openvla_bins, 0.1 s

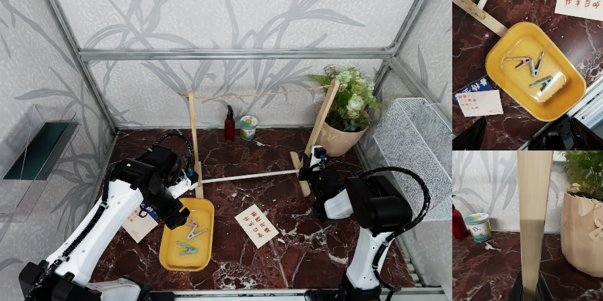R 309 23 967, -7 -72 69, 100 -6 5, 13. L -156 176 742, 15 52 84, 68 56 -47, 92. Camera 886, 0 -64 -77

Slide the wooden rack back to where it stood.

128 129 127 128 129 129 0 128 128 128 128 128 128 254
